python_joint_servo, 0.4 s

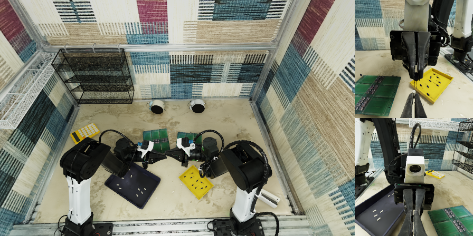R joints 24 104 30 76 -62 -1, 275 -27 154, 8 100 1, 100 -8 2, 4. L joints -26 120 39 80 69 0, 279 -5 112, -9 -100 0, -100 9 1, 3. Camera -127 -61 884, 63 -1 -77, -3 -100 -1
right.servo_j([0.419, 1.822, 0.522, 1.318, -1.083, -0.020])
right.gripper.move(0.004)
left.servo_j([-0.461, 2.090, 0.689, 1.400, 1.203, 0.002])
left.gripper.move(0.003)

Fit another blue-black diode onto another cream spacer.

right.servo_j([0.415, 1.872, 0.528, 1.321, -1.086, -0.020])
right.gripper.move(0.000)
left.servo_j([-0.461, 2.090, 0.690, 1.394, 1.203, 0.002])
left.gripper.move(0.000)
